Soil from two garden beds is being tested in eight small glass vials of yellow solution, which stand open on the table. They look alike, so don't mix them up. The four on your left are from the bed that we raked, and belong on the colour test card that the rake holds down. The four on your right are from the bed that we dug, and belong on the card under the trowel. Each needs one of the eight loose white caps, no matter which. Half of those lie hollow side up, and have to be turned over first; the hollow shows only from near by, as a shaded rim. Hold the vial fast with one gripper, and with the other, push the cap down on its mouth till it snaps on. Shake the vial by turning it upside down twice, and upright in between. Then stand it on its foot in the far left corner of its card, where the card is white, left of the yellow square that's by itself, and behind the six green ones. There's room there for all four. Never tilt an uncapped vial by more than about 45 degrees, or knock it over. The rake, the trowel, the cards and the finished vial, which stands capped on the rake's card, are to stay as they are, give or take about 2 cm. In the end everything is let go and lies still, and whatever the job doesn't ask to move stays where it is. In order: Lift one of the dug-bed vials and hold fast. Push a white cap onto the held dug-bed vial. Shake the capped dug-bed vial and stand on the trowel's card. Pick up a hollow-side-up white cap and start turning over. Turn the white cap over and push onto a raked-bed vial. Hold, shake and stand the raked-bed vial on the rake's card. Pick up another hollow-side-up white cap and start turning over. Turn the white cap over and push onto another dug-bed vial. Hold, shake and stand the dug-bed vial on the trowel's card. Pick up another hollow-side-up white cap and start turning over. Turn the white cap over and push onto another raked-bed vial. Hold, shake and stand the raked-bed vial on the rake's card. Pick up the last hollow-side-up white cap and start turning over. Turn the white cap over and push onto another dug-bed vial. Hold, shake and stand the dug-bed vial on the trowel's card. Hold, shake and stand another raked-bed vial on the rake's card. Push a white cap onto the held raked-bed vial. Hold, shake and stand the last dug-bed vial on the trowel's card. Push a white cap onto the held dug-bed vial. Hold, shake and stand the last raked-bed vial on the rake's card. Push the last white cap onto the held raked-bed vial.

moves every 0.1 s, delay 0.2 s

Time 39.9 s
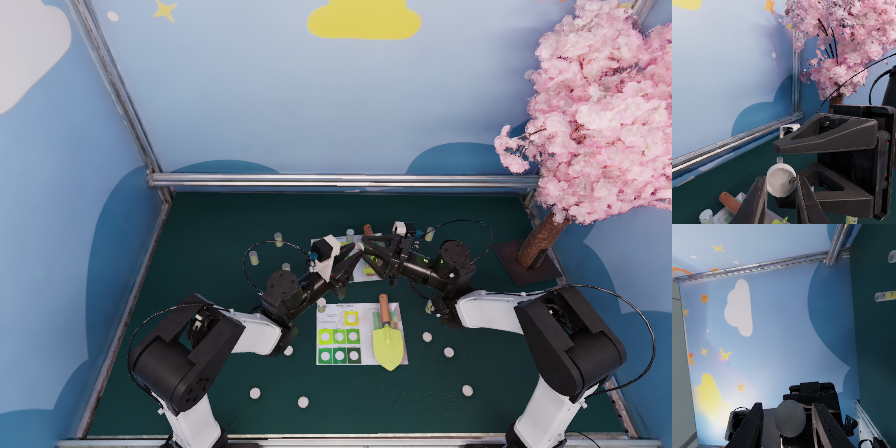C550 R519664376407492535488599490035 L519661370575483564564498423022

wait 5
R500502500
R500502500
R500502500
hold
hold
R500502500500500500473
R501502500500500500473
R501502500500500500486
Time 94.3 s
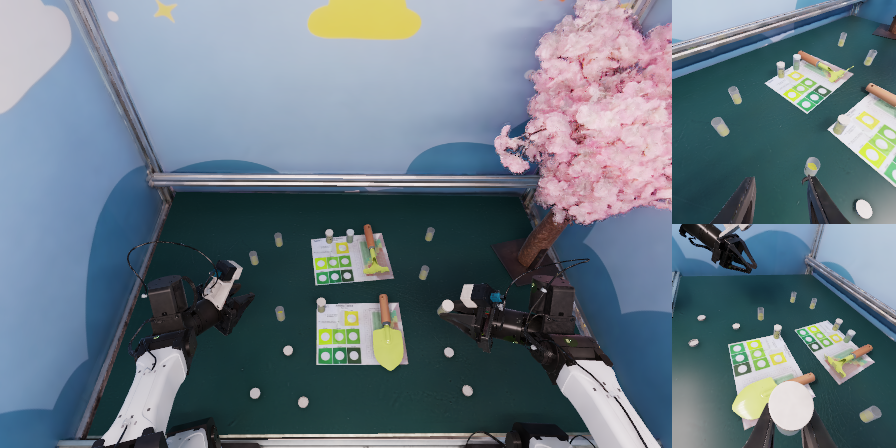C550 R558670341417536543539483590019 L458685358553546572581499441038

R504450524568496483490 L499501500
R504447515571497481490 L500499501
R504449508571499481490
R504451500570502481490
R505451495571505481490
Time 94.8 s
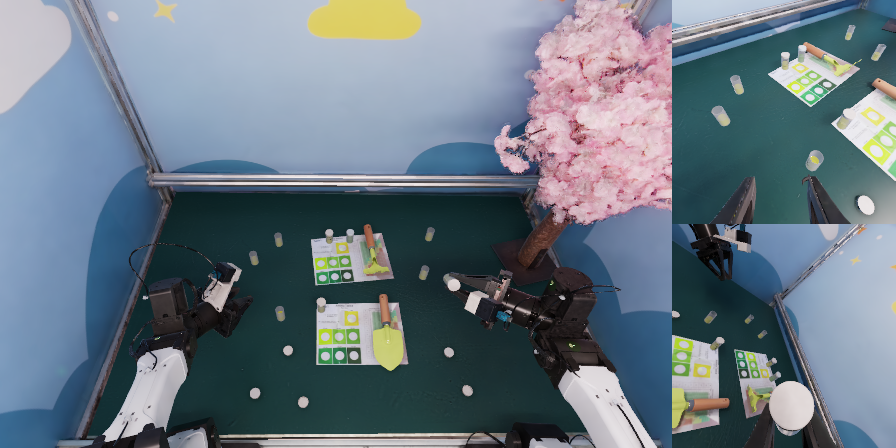C550 R558650346417509554526420554019 L457688358550548572583497444038

R505452487571508481490
R504452481571509482490
R504457475571512484490
R504461472570513485490
R504468466570515487490
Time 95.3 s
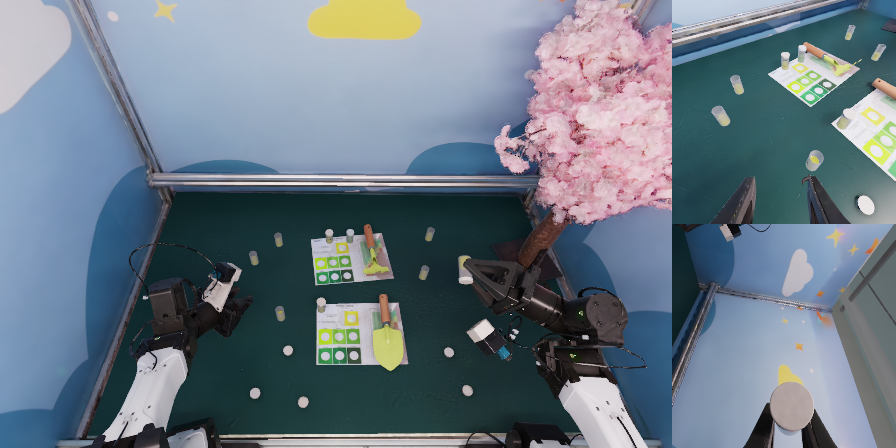C550 R557630337414477546505407463019 L457688358550548572583497444038

R504470462570516488490
R503478461565516491490
R503482463560515494490
R504491480538512498490
R505495496519509502490
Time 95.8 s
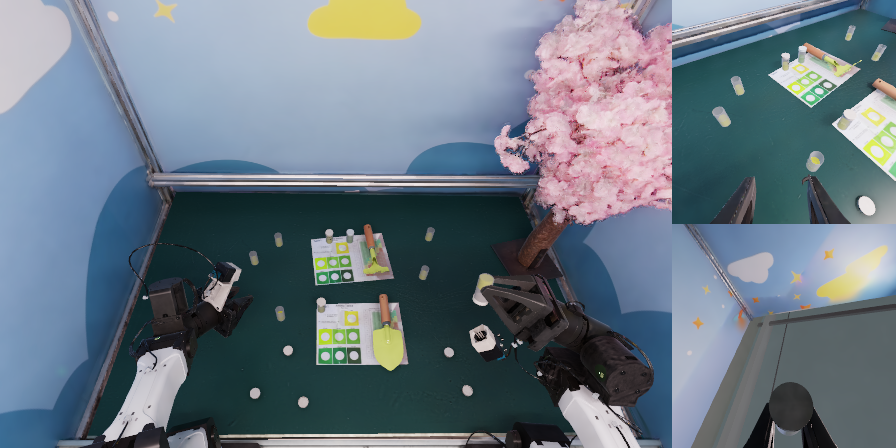C550 R556618319411460523485478404020 L457688358550548572583497444038

R506498508505506505490
R507499514497505507490
R507500518494504508490
R507499518493504508490
R507497517493504508490
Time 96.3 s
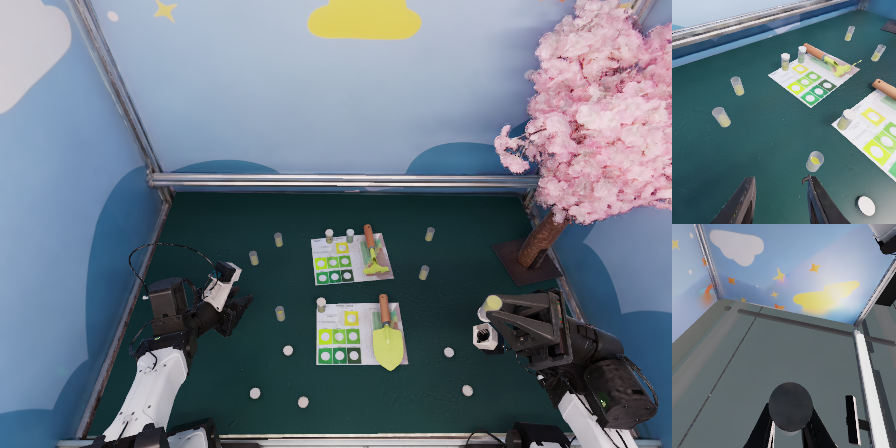C550 R556617313410459515480509402020 L457687358551548572583497444038

R506495514494503507490
R506495512494503507490
R504497510495502505490
R503498507496501503490
R501499503
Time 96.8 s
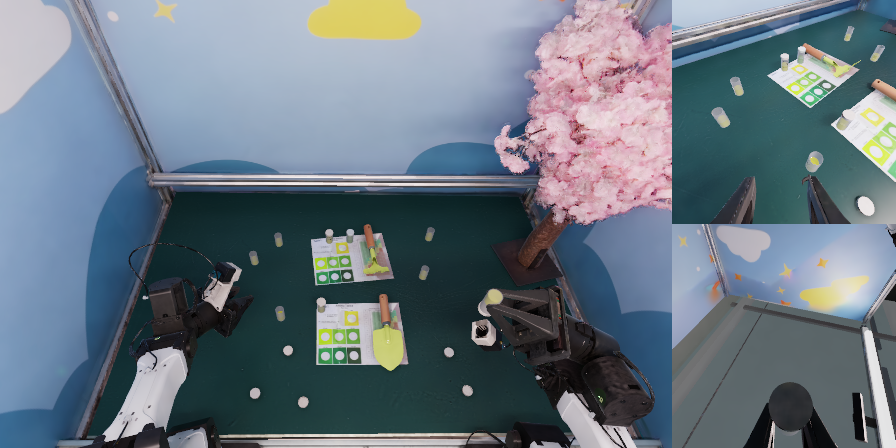C550 R557617315412456518477506403020 L457687358551548572582497444038

hold
hold
R499500498
R499500498
R499494516482493511490
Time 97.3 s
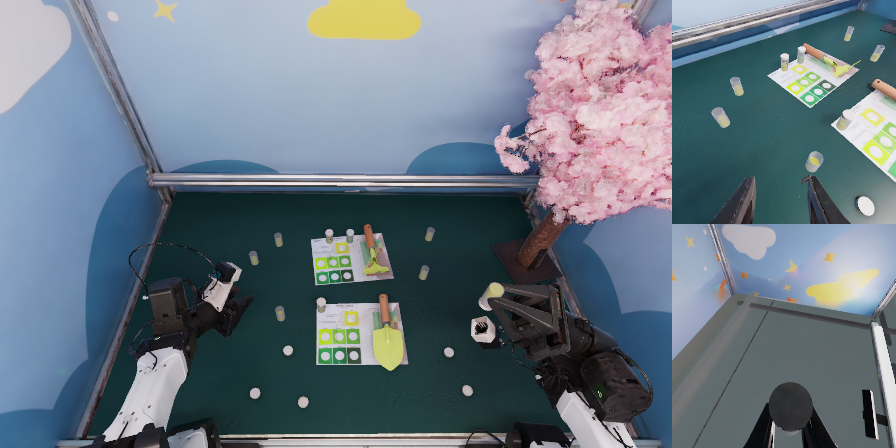C550 R558617317414454521476502403020 L457687358551548572582497444038

R500489535464488522490
R498486552447482532490
R498484561439480537490
R495487564437481539490
R493493565436482540490
R488505567434483540490
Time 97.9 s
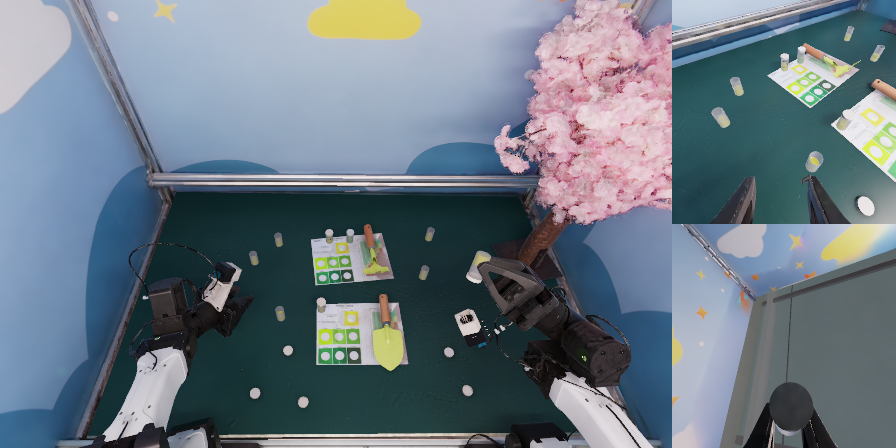C550 R555614331423445532500450414020 L457687358551548572582497444038

R483514569433485540490
R477527566432488541490
R472535563433491541490
R467549555433496541490
R463559551433500540490
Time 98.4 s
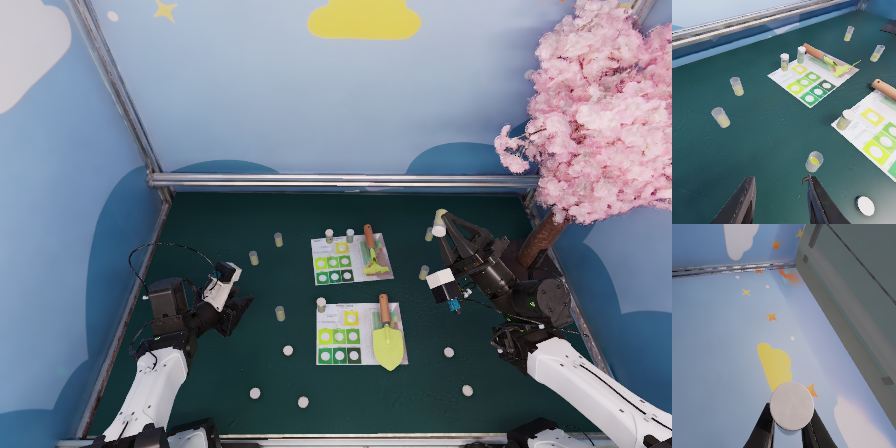C550 R546621356437456564545412484019 L457687358551548572582497444038

R460567538437506538490
R460571529440511536490
R463575515446518533490
R466576506451523530490
R469575492459528527490
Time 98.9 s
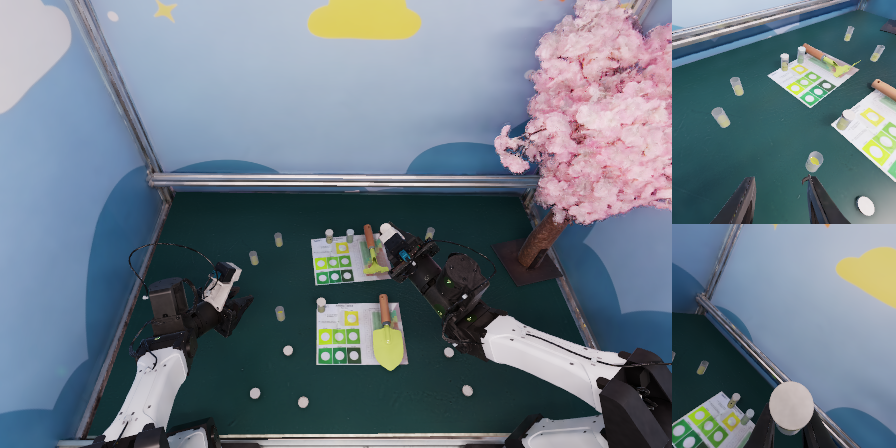C550 R527649373451500587575450543019 L457687358551548572582497444038

R471574483465532524490
R473570476474532521490
R475567474480531518490
R482560487489523515490
R486553500495515513490
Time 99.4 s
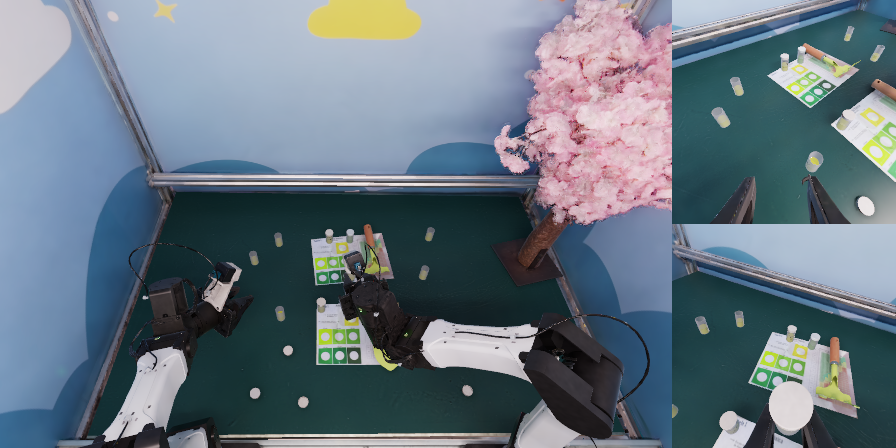C550 R513683367476539589594487532019 L457687358551548572582497444038

R491543509499508511490
R490532514502504511490
R489521515503502511490
R489516514503500510490
R489512511503500509490
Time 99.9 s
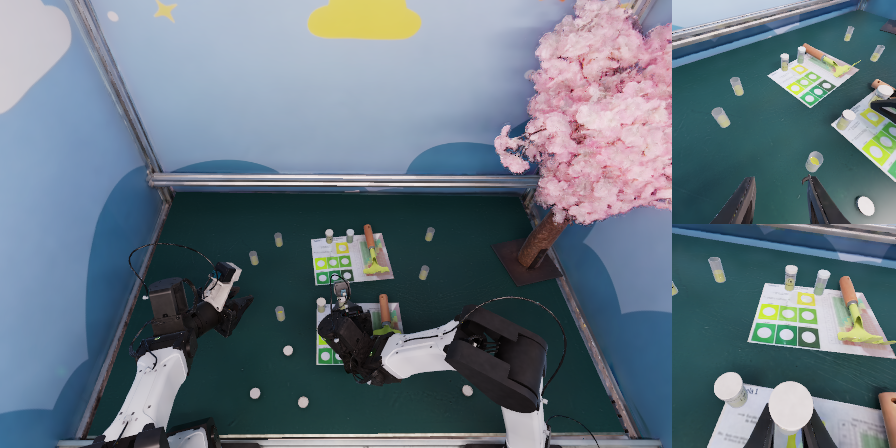C550 R510708365489547587598491517019 L457687358551548572582497444038

R488510509503499509490
R488507507502498508490
R488505506502498508490
R489503505502498507490
R489503504502498507490
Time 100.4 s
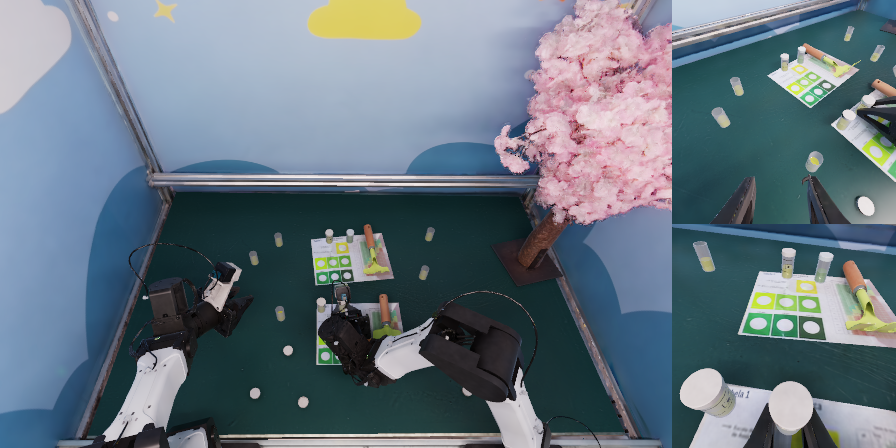C550 R510715367490546588599492515019 L457687358551548572582497444038

R489501503501498506490
R489499503501498506490
R490498503501498506490
R490498503501498506490
R490498503501498506490
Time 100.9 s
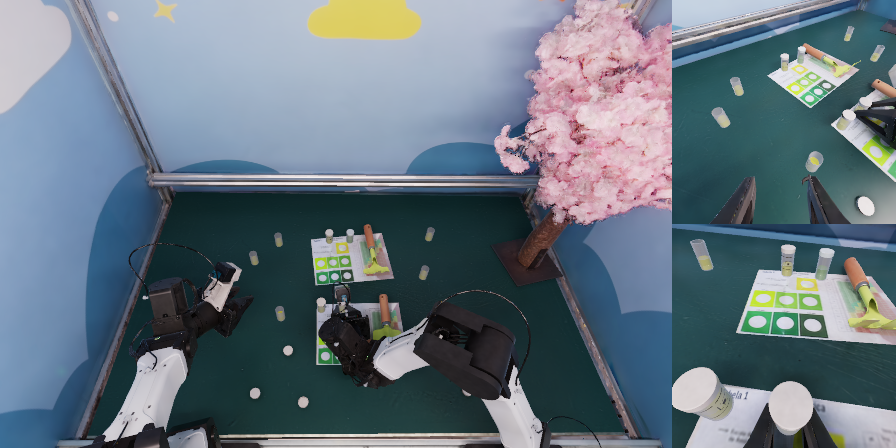C550 R510717368490545588599493515020 L457687358551548572582497444038

R490498503501498506490
R490498502501498505490
R492498502500498504490
R494498501500498503490
R497498500
R499499500
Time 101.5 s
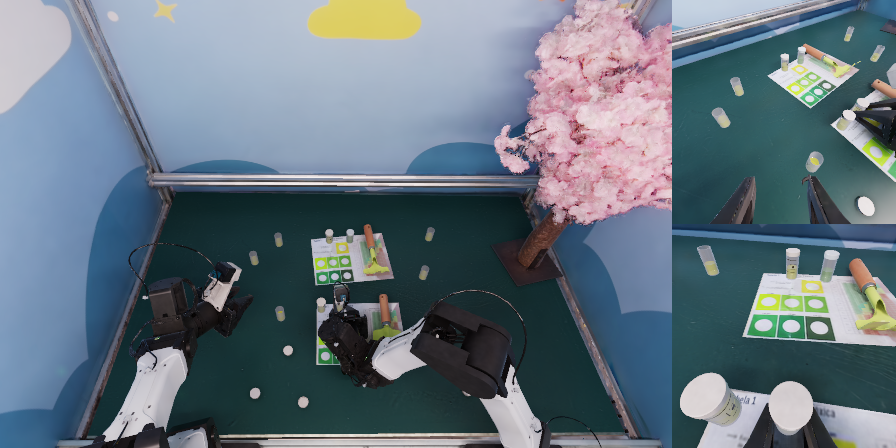C550 R508717368487544589599497516019 L457687358551548572582497444038

hold
hold
hold
hold
R501500500500500499515
R501500500500500499515
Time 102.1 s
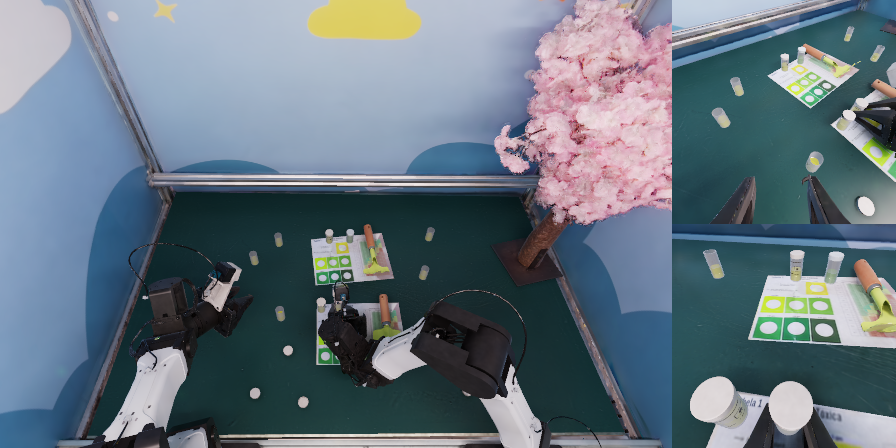C550 R508717369485544589598498517020 L457687358551548572582497444038

R502500498500501499511 L499504497498500501500
R503501497 L499508495496499501500
R504499490 L503519481489500505500
R506497484 L507530467482501509500
R509493478499502498500 L514537448477502516500
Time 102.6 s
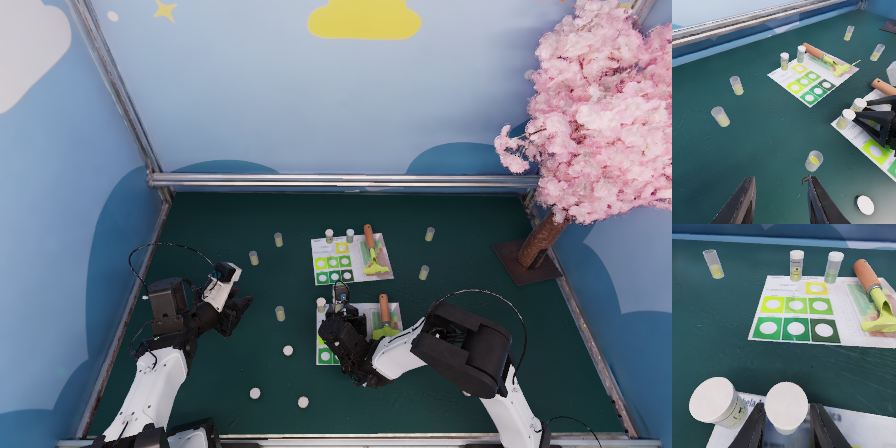C550 R508717369485544589599499517032 L457688357551549571583496444038

R508485474 L519542434473504521500
R504469477500499499500 L522543430472504523500
R503461481500497499500 L519546429471502524500
R521457485500488498500 L521545432473501523500
R538458486500480497500 L522541435476500522500
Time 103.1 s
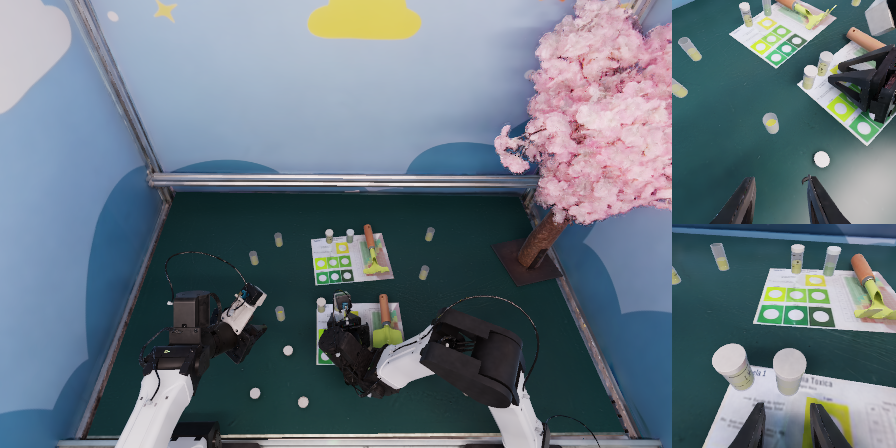C550 R509714362484546588598498519032 L468695341546569555577500436038

R557471485498475495500 L525538440479502520500
R562478490498473495500 L526534445482503518500
R560486485496470496500 L522530458487504515500
R557492479494467495500 L520522470491504511500
R554490475494465498500 L511517487496501507500
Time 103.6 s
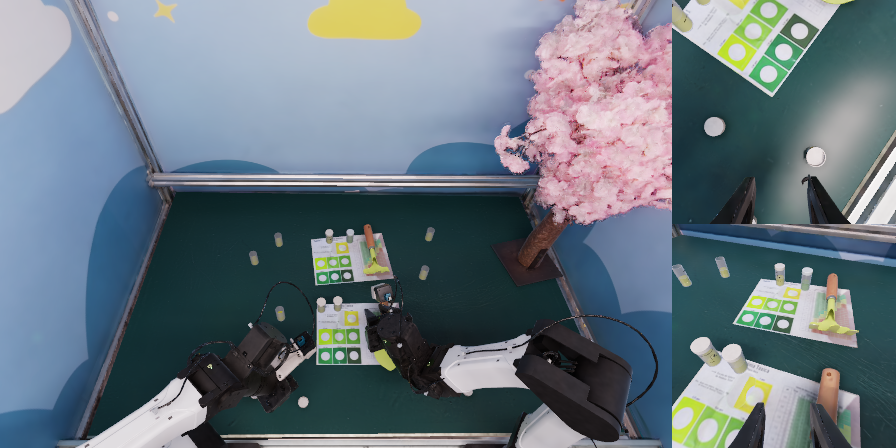C550 R531701358471549582594497535032 L486707314538589525560497420038

R553491472494464499500 L506515497499501505500
R554489475496468500500 L501509502502499503500
R553488478498472501500 L498506502502499502500
R544490484498479501500 L497504502502499502500
R535486492500484501500 L495504501502499502500
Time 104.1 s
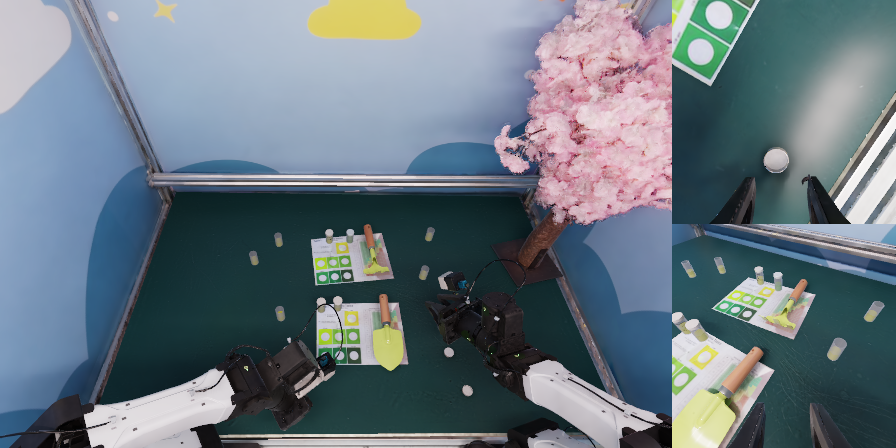C550 R565692359456549575585498552032 L491714308530594515556495417038

R523483499502490500500 L494504501502499503500
R520487503501495500500 L494505500502499503500
R507493499500496500500 L494505500501499503500
R499496497500496501500 L494505499
R494497495500495501500 L495504499
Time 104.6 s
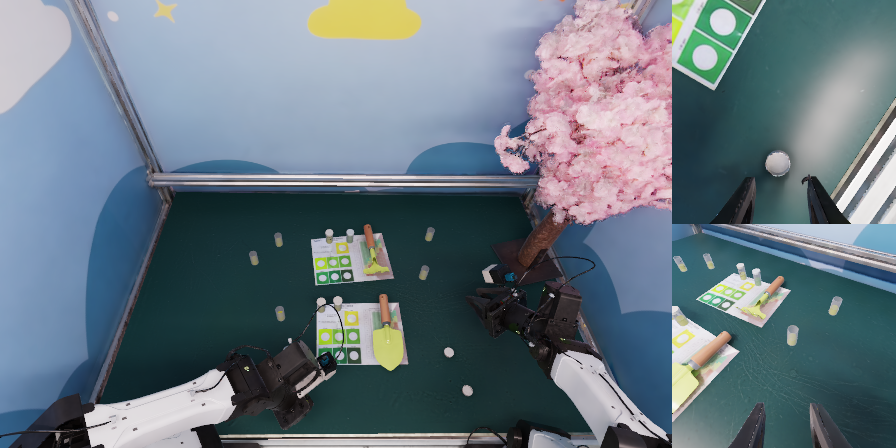C550 R584688361454550573584497555032 L491714309530594517556496417038

R494497496500495501500 L496503499
R493497496500495501500 L498501499
R494497496500496501500
R495496497500497501500
R497496498
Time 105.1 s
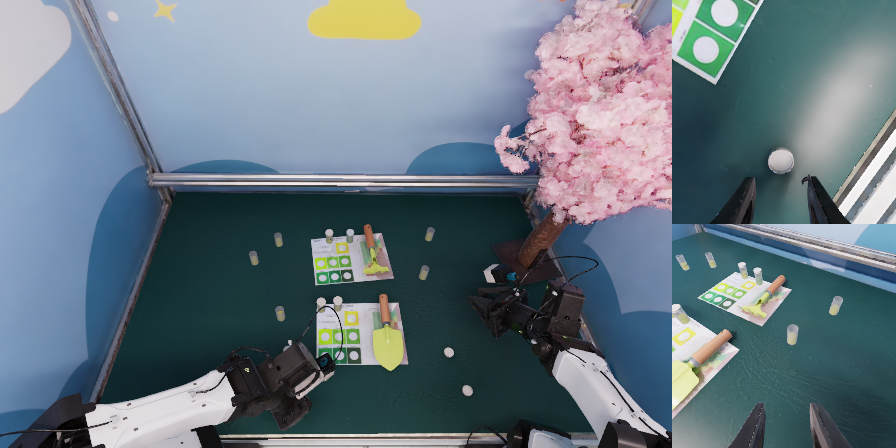C550 R584688361452550572582497557032 L490715309528594517557498418038

R498496499
R499497500
hold
hold
hold
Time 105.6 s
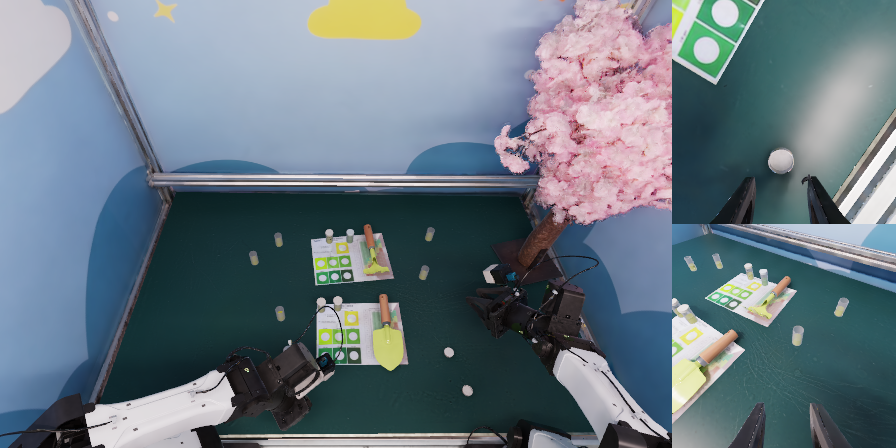C550 R583687360450550571581498558032 L490715309529594517557498418038

hold
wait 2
L505504503501500498500
L510507506502500496500
L510511506502500496500
L510512506501500497500
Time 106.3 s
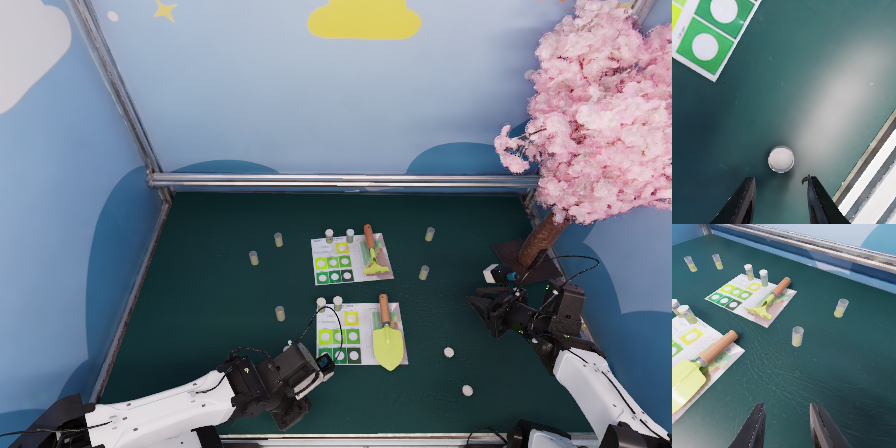C550 R583687360450549571581498558032 L490716308528594517557498418038

L507510504501500498500
L505508503500500499500
L504505502
L504502502
L504501503
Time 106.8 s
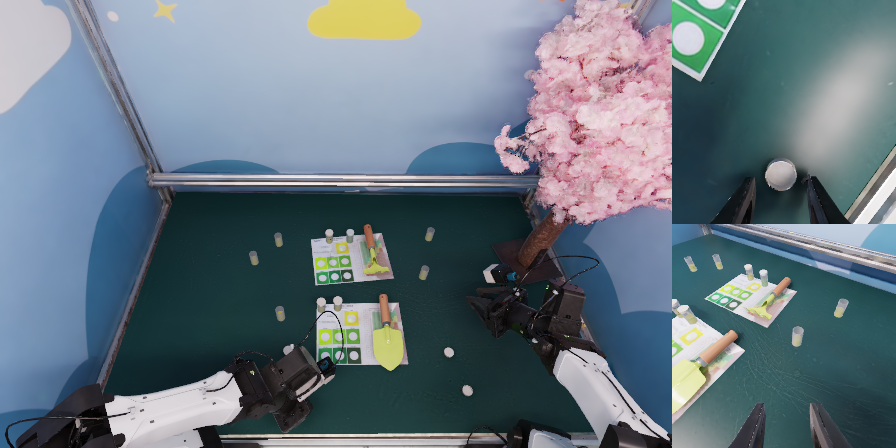C550 R583687360450549571581498558032 L490720309527595517557498418038

L504500502
L504500502
L504500502
L503501502
L502500501
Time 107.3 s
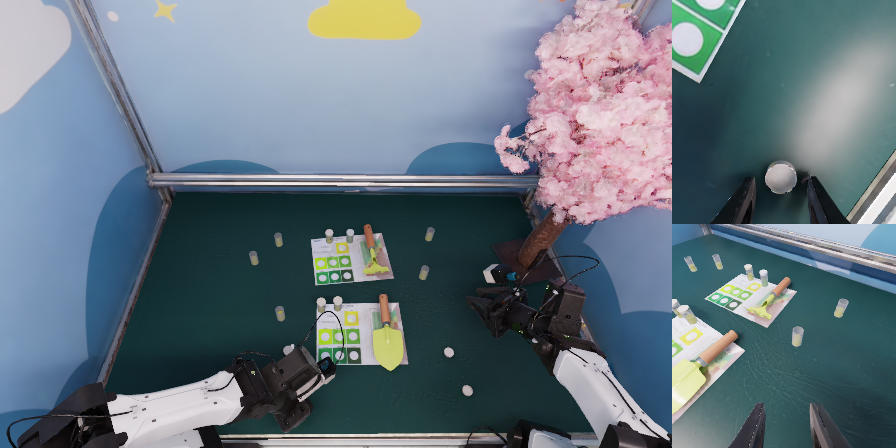C550 R583687360450549571581498558032 L490720309528595517557498418038

hold
hold
hold
L501500500500500500471
L501500501500500500471
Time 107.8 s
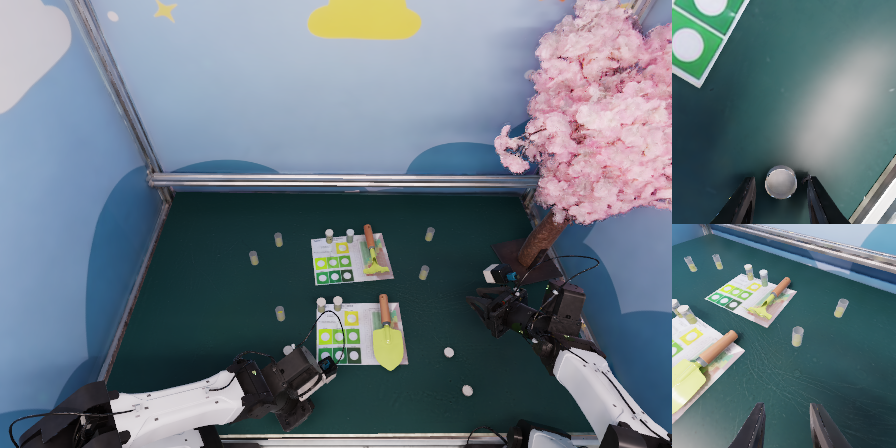C550 R583687360450549571581498558032 L491721309529594517557498418038

L500500501500500500484
L500500500500500501489
L500501500500500501489
L500501500500500501489
hold
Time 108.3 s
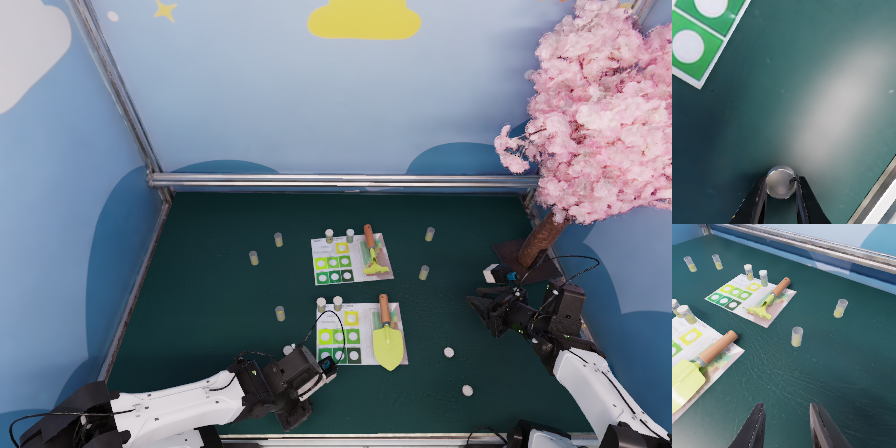C550 R583687360450549571581498558032 L491721309529594517557498418022

hold
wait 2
R488496501490501514505 L497488497499501502490
R477491503480503528505 L494475495498502503490
R460480511469502543500 L511448514507503490490
R446473514461499553500 L529424534517504476490
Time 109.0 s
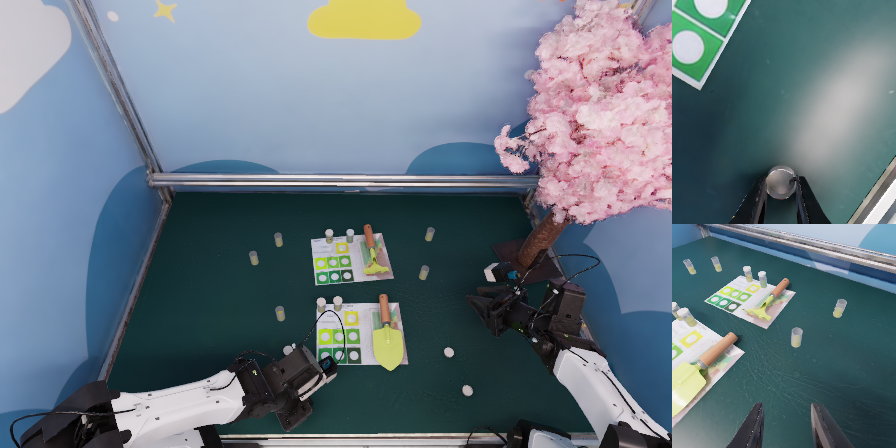C550 R582686361449549571582503557035 L491720309528595517557498418022

R440466518458496557500 L539410554528503462490
R439460521459495557500 L543405564535503455490
R441454521462494557500 L540402567540503451490
R443449522464494556500 L537397566543503449490
R446448520465494556500 L529396559545502449490
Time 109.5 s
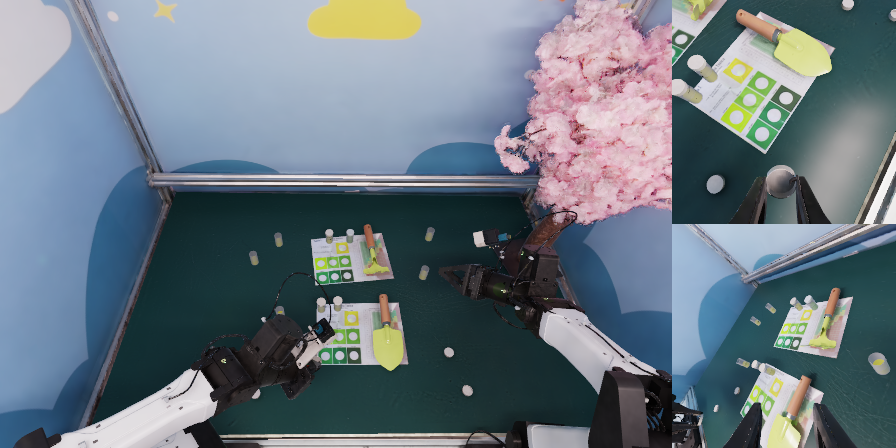C550 R564676371422536552559568542037 L499694326556573540559499419022

R447447520465494557500 L523390554547501449490
R441458518466495553500 L518396549545500450490
R435468516466495550500 L512401547543499451490
R438482507475497533500 L514423551535498457490
R449493500486500516500 L517443554529497463490
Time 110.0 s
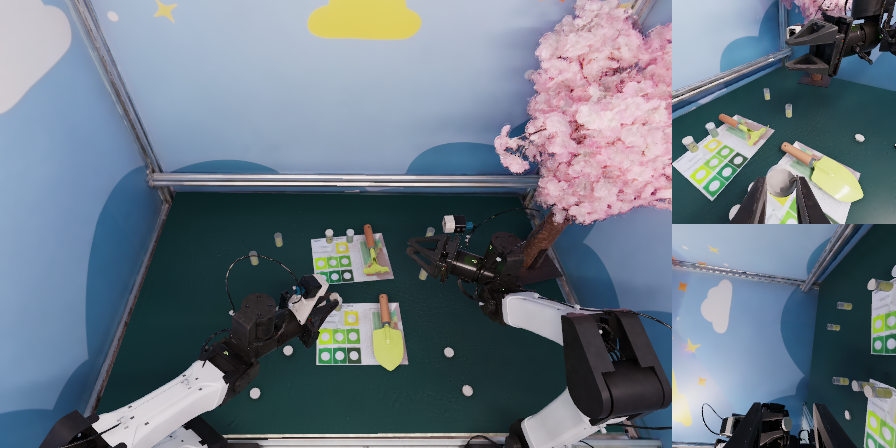C550 R543667379408503539506600506037 L507671348576519562563501422022

R469490495497501506500 L522461550520498474490
R479491496501501503500 L525466542514498483490
R489495499 L518458522513499488490
R495498500 L514462514510500492490
R498499501 L509478506506501495490
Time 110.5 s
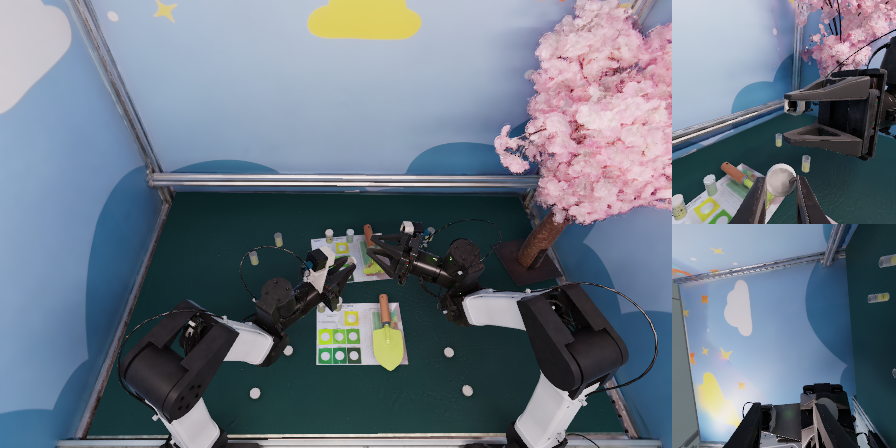C550 R524666377406492533488599489037 L516668368576491565565496424022

L506489503503501497490
L504494500
L503493499
L503492499503500498490
L502490499503500498490
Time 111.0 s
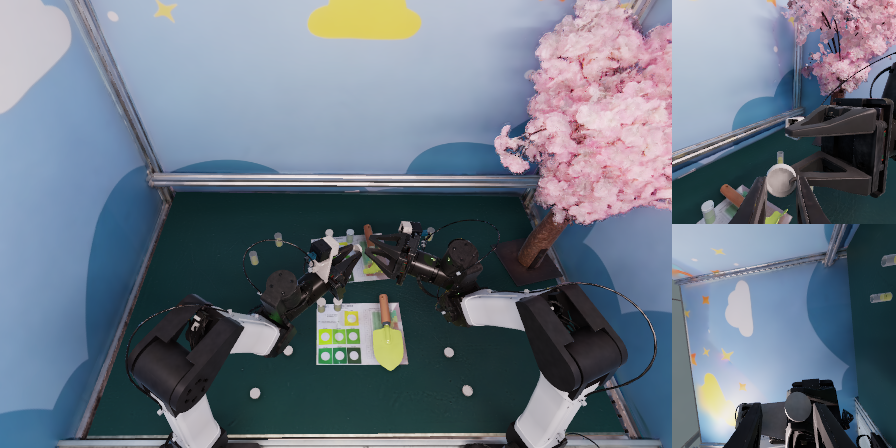C550 R523665377406492534487599489037 L518663371575486564565496424022

L502490499503500498490
L501490500503500498490
R500502500 L501490500503500498490
R500503500 L501490500503500498490
R500503500 L501490500503500498490
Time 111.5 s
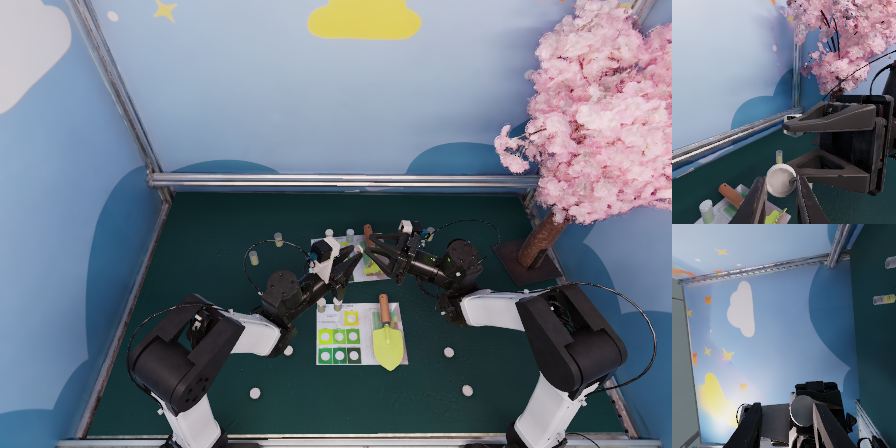C550 R523664377407491535487599491037 L519664371576487564564496423022

R500502500 L501491500503500498490
R500502500 L500493501
R500502500 L500497501
R500502500
R500502500
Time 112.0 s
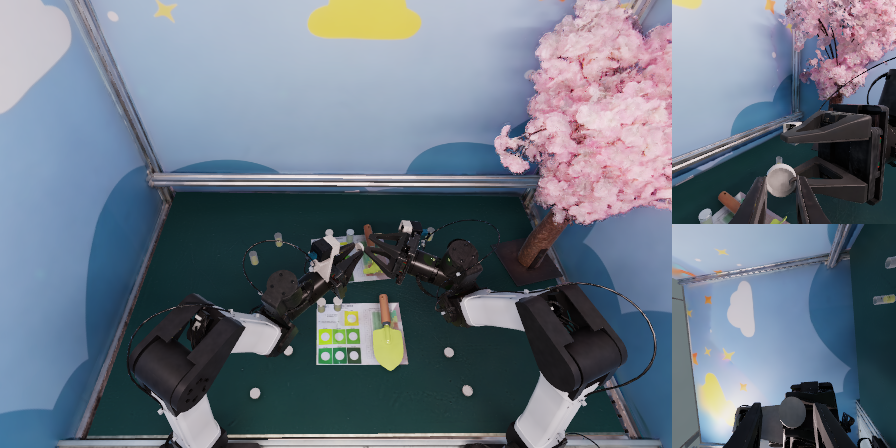C550 R523664377407491535487599491037 L519661370575483563564497423022

R500502500 L500502500
L500502500
L500502500
L500502500
L500502500
L500502500
L500502500
L500502500
L500502500
L500502500
L500502500
L500502500
L500502500
R496500500 L500502500
R492498500499501499500 L500502500
R490497498 L500502500
R489495497
R492492498502501500500 L500502500
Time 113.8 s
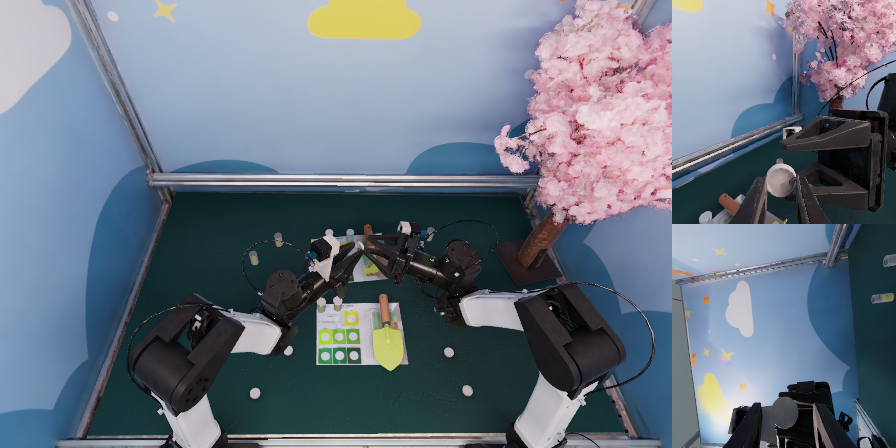C550 R522666377406492534487599489037 L519661370575483563564498423022

R495489498503501501500
R497488498504501501500
R497488498504500501500
R497488498504500501500
R498489498504500501500
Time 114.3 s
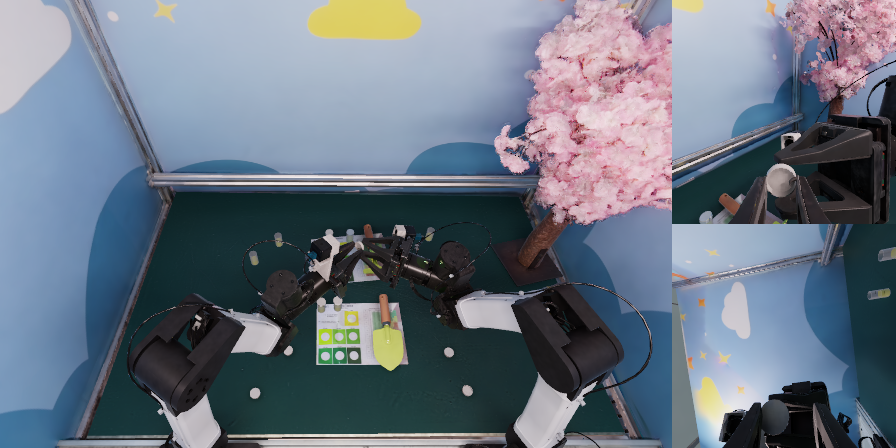C550 R520667376407493535488598487037 L519661371575483564564497423022

R498488498504500501500
R498488497504500501500
R498489497504500501500
R498489497504499501500
R499489497504499501500
R499490497503499500500
R499491497503499500500
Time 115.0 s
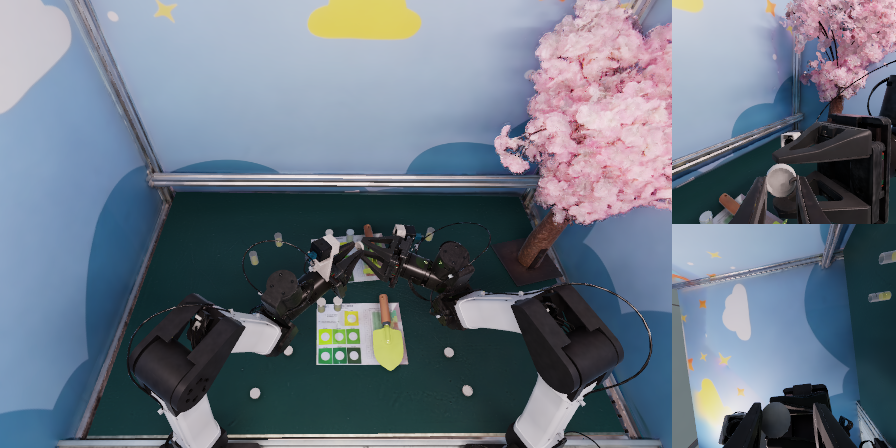C550 R519666377407493536488598488037 L519661371575483564564498423022

R499494498 L500503500
R500498500 L500502500
R503506503
R503506503
R502506503
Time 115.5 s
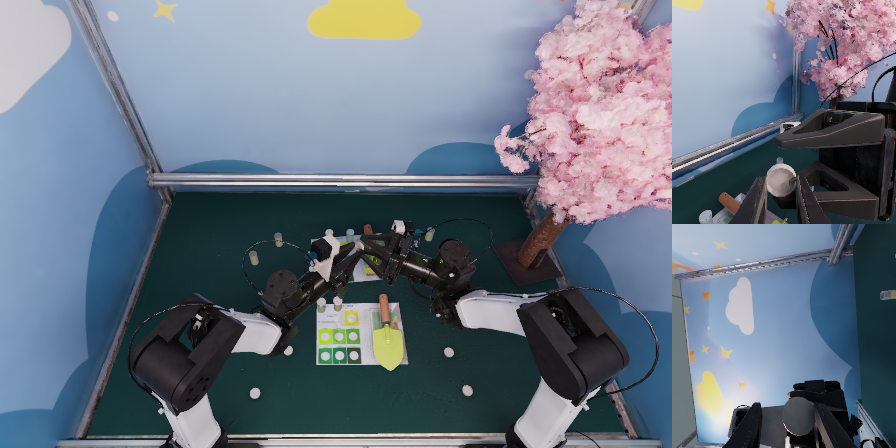C550 R518662375407491534487599492037 L519661371575483564564497423022

R501506502
R501506501
R501506501
R500505501
R500505501
R500505501
R500505501
R500504501
R501502501 L500497500
R501502500 L500497500
L500496500
R502504501 L500496500
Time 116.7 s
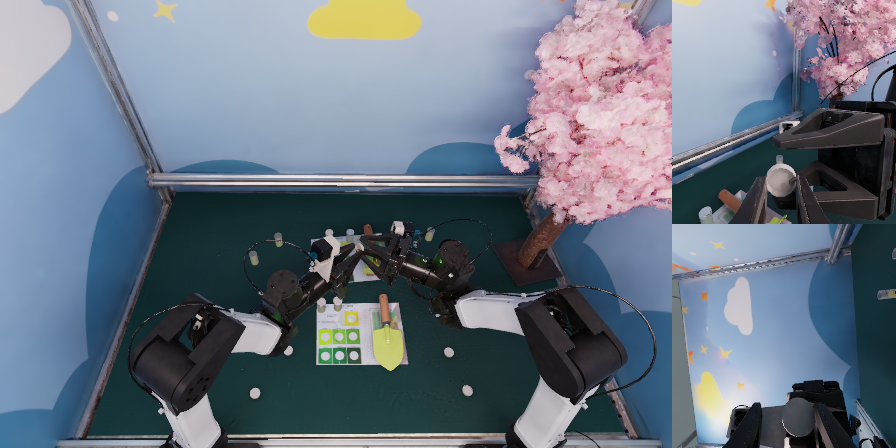C550 R518663375406492534488599491037 L519662371575484564564497423022

R503506502 L500497500
R502506502 L500497500
R501505501 L500497500
R500503499 L500497500
R500502499 L500497500
R500502499 L500497500
R500502499 L500497500
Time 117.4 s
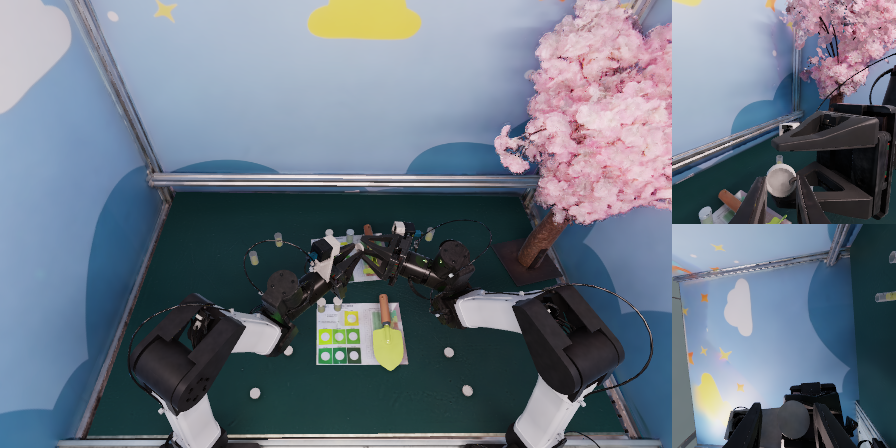C550 R519664376407491535488599491037 L519662371575484564564497423022

L500497500
L500498500
hold
hold
hold
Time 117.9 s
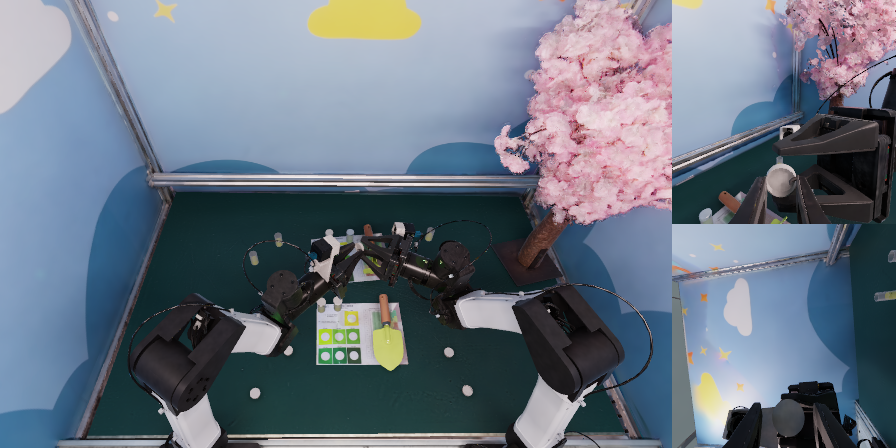C550 R519665376407492535488599491037 L519661371575483564564497423022

hold
R500500500500500500471
R500500500500500500471
R500500500500500500485
R500501500500500500488
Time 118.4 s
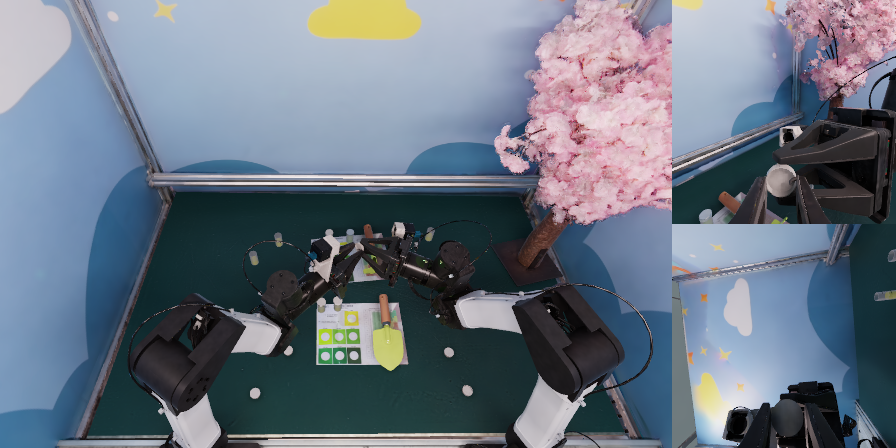C550 R519665376407492535488599491023 L519661371575483564564497423022

R500501500499500500488
R500501500500500500488
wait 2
R499511498496499498490 L500499500500500500518
R498521496492498496490 L500499500500500500518
R498520497493498497490 L499498498500500500514
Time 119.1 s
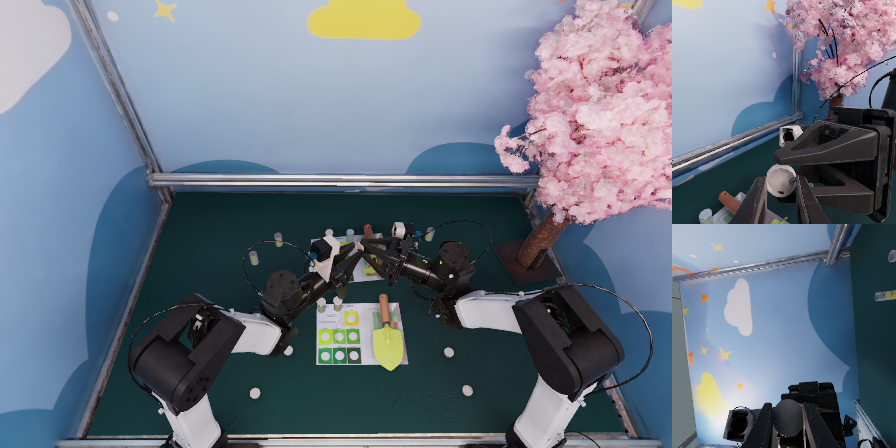C550 R519665376407492535488599491022 L519661371575483564564497423023

R498514498494498497490 L497497496501501499500
R498505497498498499490 L490498489
R497499495500496500490 L482500482
R509502491506493497490 L477508474499502501500
R521506487511490495490 L474512472498503503500
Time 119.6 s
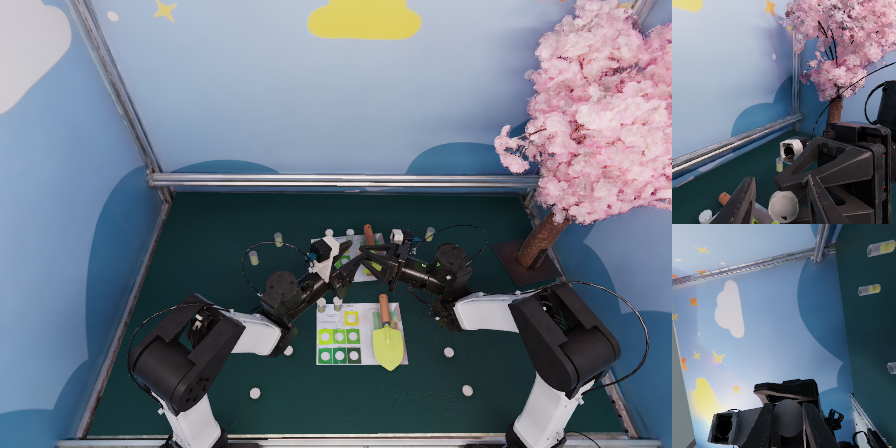C550 R519670375406496533491598485022 L518662369575483563564497423038

R530517488529484487490 L464532471491503509500
R531523488546478481490 L454552470485502515500
R523527489554474478490 L446569471478500521500
R517530489555473477490 L446580472474500524500
R513525486555473478490 L447580474473499525500
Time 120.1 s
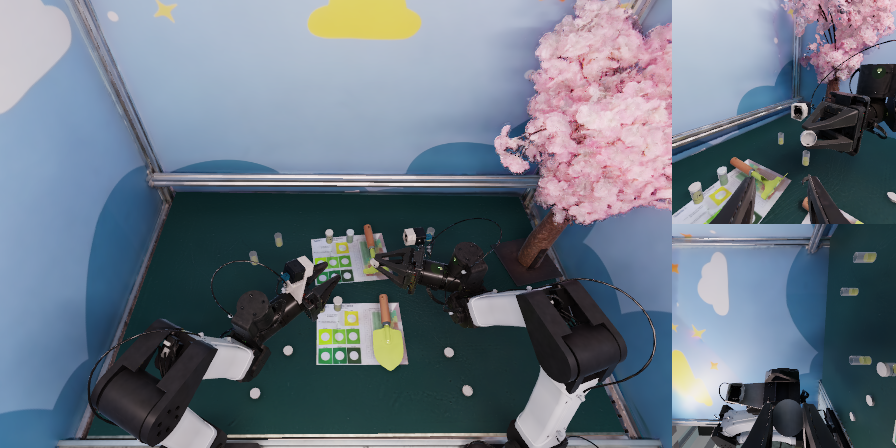C550 R529676374402503521505600507022 L503670360576494565565496424038

R514524483556473477490 L447580474473499524500
R515519487560472475490 L449572477476498522500
R518514490567470473490 L451565480479497520500
R519510499571469471490 L461551487485497515500
R518510504574468469490 L471538493490497511500
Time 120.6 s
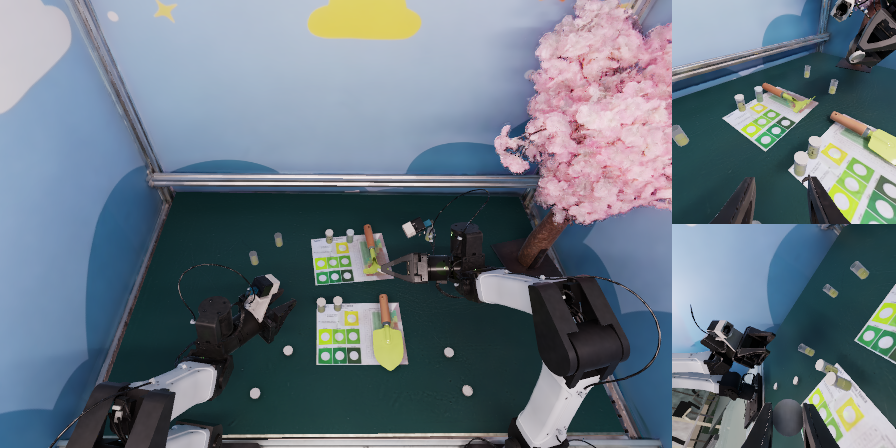C550 R532681373402520505519579558022 L479690357565528571574498433038

R516509506568472470490 L487531494493500505500
R514507507561475472490 L498529495492501502500
R512503506550480477490 L503521494494502500500
R510500505537485482490 L503511494
R507499501522491489490 L502504495
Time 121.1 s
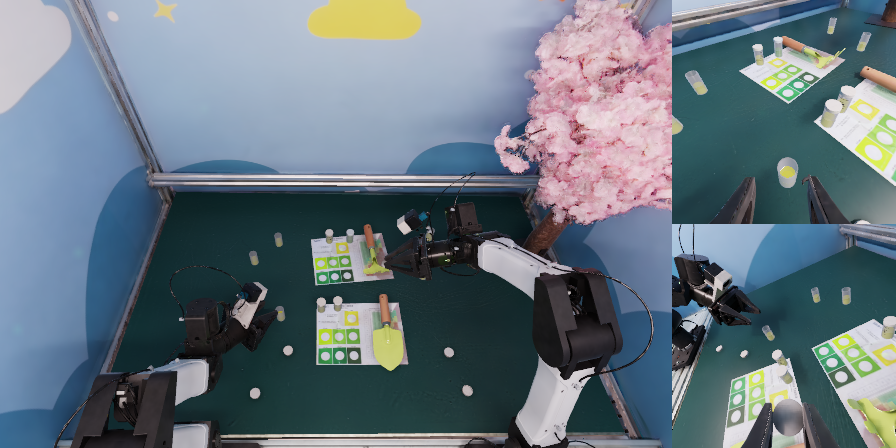C550 R534680378409540504516526595022 L470703357557543570578497438038

R504497501511496494490 L502504495
R502496501505498497490 L502505494
R501494500 L502506493
R501493500 L502506493
R500493499 L502504495
